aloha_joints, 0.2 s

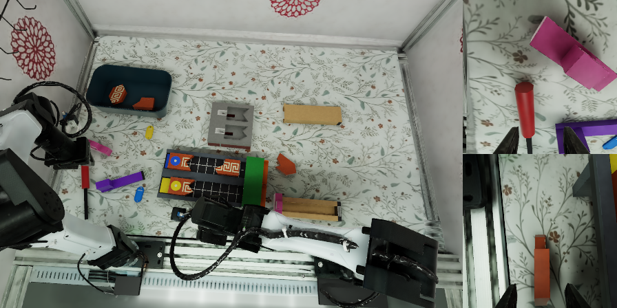R joints 75 103 60 -18 -5 -6, 90 105 54, 6 51 -86, 99 -11 0, 46. L joints 32 101 66 -61 -2 17, 235 461 60, -10 -3 -99, 25 -97 0, 41. Camera 25 37 800, 34 0 -94, 5 -100 2
[0.565, 1.764, 1.159, -1.067, -0.039, 0.292, 0.45, 1.313, 1.791, 1.041, -0.319, -0.083, -0.101, 0.49]

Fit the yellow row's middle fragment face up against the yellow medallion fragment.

[0.457, 1.744, 1.211, -1.219, 0.031, 0.105, 0.45, 1.313, 1.824, 1.043, -0.305, -0.084, -0.100, 0.48]
